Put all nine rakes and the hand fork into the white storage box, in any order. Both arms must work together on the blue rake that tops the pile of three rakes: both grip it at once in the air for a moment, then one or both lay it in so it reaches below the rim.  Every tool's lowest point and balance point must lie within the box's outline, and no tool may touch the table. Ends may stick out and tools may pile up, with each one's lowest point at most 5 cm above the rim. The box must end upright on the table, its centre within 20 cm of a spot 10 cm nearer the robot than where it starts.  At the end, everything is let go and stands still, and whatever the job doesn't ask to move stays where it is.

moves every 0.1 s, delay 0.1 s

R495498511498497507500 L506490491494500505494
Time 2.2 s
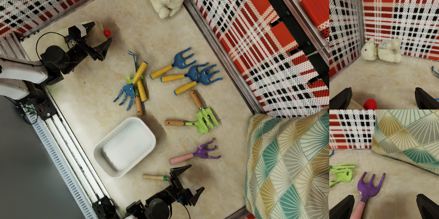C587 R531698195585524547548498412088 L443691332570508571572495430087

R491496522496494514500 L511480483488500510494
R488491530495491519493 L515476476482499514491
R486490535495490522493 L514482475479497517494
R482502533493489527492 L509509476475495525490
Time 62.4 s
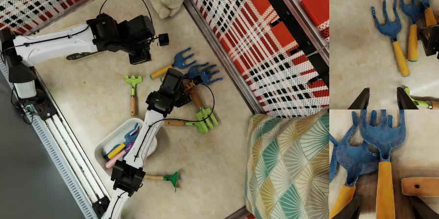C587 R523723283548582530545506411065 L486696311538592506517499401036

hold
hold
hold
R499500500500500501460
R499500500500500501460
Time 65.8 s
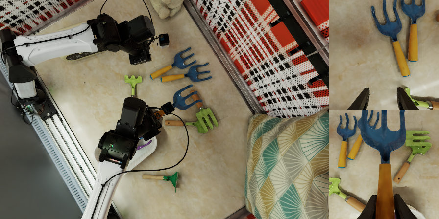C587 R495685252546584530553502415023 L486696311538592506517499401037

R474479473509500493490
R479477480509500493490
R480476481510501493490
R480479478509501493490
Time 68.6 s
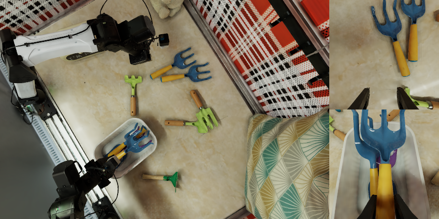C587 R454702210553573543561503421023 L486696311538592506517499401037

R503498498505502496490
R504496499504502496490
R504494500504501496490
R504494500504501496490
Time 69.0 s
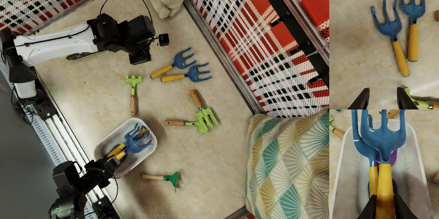C587 R453703210553573544560504420023 L486696311538592506517499401037

R504494499504501496490
R504494499504501496490
R504494499503501497490
R503494500503501498490
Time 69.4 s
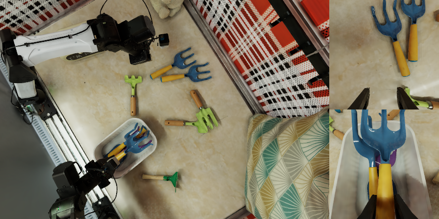C587 R454703210554572544560504420023 L486696311538592506517499401037

R502495500
R500498500
hold
hold
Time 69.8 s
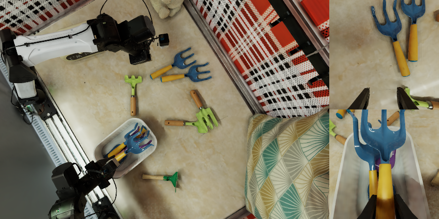C587 R455701210556569546560505420023 L486696311538592506517499401037

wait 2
R500504500
R500507500
R500508500
R500509500
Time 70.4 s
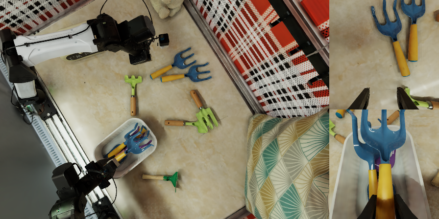C587 R455702210556569546560505420023 L486696311538592506517499401037

R499509501
R499509501
R499510502
R499510502
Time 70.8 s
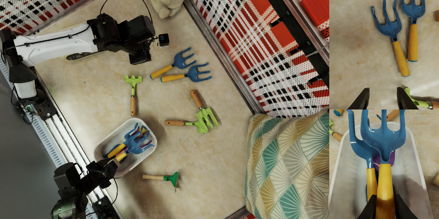C587 R455704209556569546560505420023 L486696311538592506517499401037

R499509502
R500509501
R500510501
R500510501
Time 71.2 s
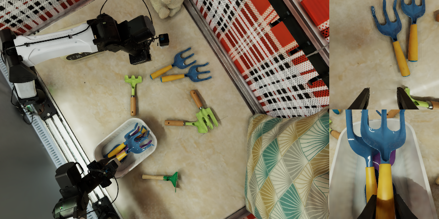C587 R455707210556569546560505420023 L486696311538592506517499401037

R499510501
R499510502
R500511501
R500514499
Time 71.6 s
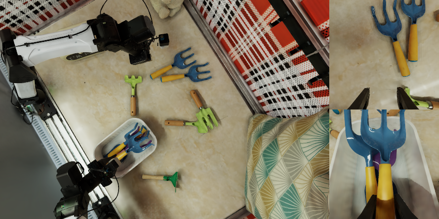C587 R455708210556568547560506420023 L486696311538592506517499401037

R500500500500500500490
R500500500500500500490
hold
hold
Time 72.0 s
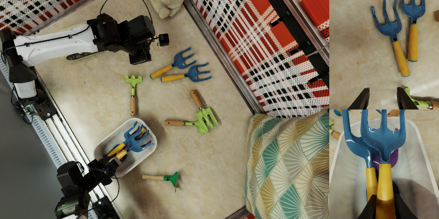C587 R454709211556567548559508420023 L486696311538592506517499401037

R500500499499500500515 L512504492500500499500
R500500499499500500515 L524508484500500498500
R500500499499500500513 L528511481
L533514475500500497500
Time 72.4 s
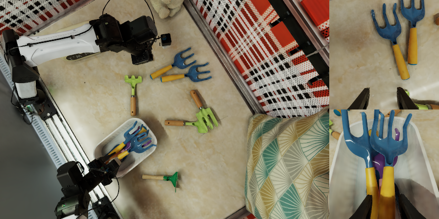C587 R455709211556567548559508420036 L489697310539592506517499401037

L535514473500499496500
L539512475501498495500
R497486499 L542511475501498495500
R494472497 L542511475501498495500
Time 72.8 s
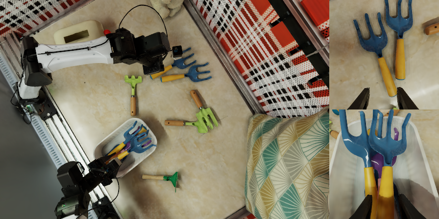C587 R455709210556568547559507420036 L500702302541591505515499401037

R492460496 L540512475500498495500
R493455493 L525510482500498497500
R496458488 L512506490
R498459485496501498500 L503503497
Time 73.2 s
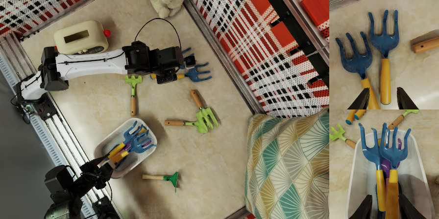C587 R451698211554567551560511421036 L511705295544589506515499401037

R500471486496501498500 L503500499
R508471491494498497500 L502500498
R515470495491495496500 L503500498
R518463500491492497500 L502500499
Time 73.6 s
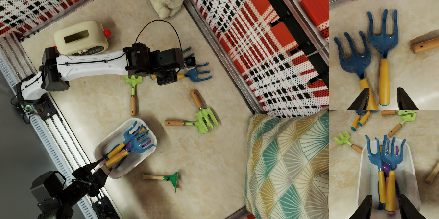C587 R451685209555567550561509421036 L511705294544590506516499401037

R525471508489487497500 L502500499
R529484513486482497500 L502501499
R527496516485480497500 L501501499
R523499524487476498500 L501501499
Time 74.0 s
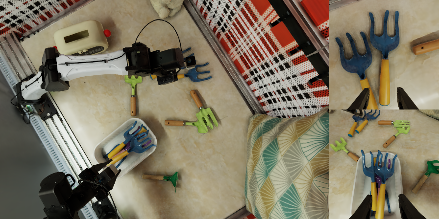C587 R462676210555570546564500423036 L511705295544589507517499401037

R522498531489473499500 L501501499
R522499532491474499500 L500502498
R523499535493473499500 L500502498
R524497537494472499500
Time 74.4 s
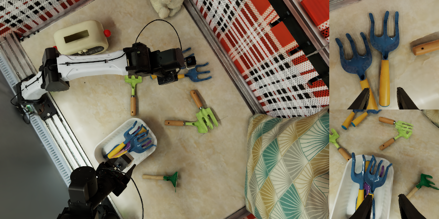C587 R473677214549576543575489435036 L512705295545589507517499401037

R523495536496473499500
R525494538497473499500
R526495537497472499500
R526495536498474498500
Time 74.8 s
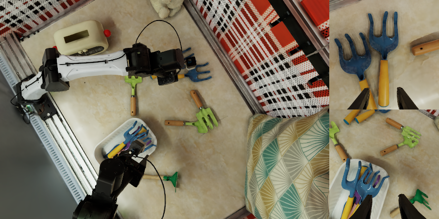C587 R483677220541580544585483451036 L512705294545589507517499401037

R528495535498473498500
R528495535498472498500
R528494534499474498500
R528497532499474498505
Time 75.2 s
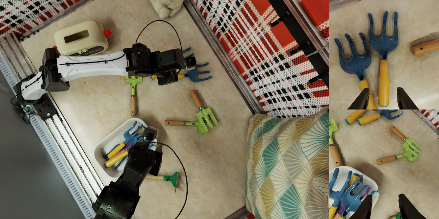C587 R495677228534582546593479469036 L512705294545589507517499401037

R528499530498473498505
R527500528498474499500
R528501528498474499500
R528502527498474499500
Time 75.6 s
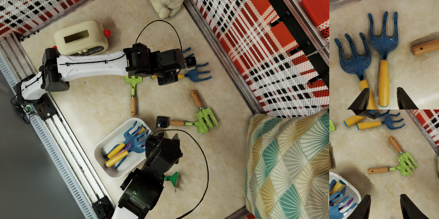C587 R507676236528583549596475488041 L512705294545589507517499401037

R525502525499475500500
R526505524499474500500
R527508524499474500500
R525509523499475501500
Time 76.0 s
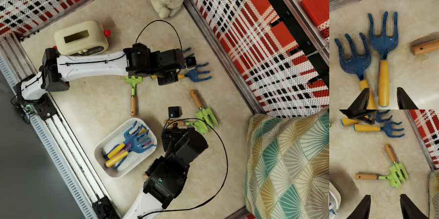C587 R518676243521584550596471507041 L512705294545589507517499401037

R523519521499476501500
R520527519499476502500
R518532517499477502500
R512526514500482503500
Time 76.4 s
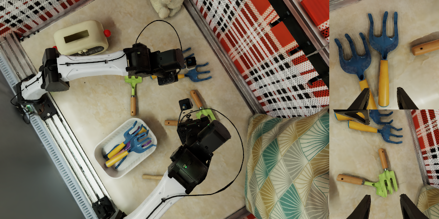C587 R529680250514585551591469526041 L512705294545589507517499401037

R507526510501485503500
R503523508502487504500
R503522509503489503500
R505522509504490504500
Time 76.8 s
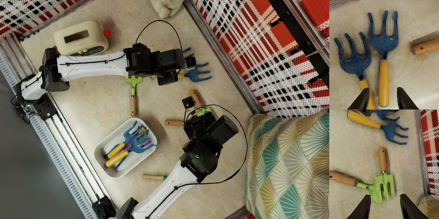C587 R532686252510586550588469536041 L512705294545589507517499401037

R505521508504492504500
R505517508504493503500
R505514509505493503500
R505511509505494503500
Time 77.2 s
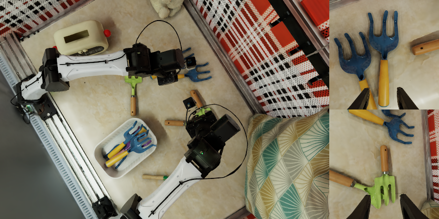C587 R534692253506587549586470542041 L511705294545589507517499401037

R505512509505494503500
R504514508505494503500
R502513507504495504500
R501510507504495504500
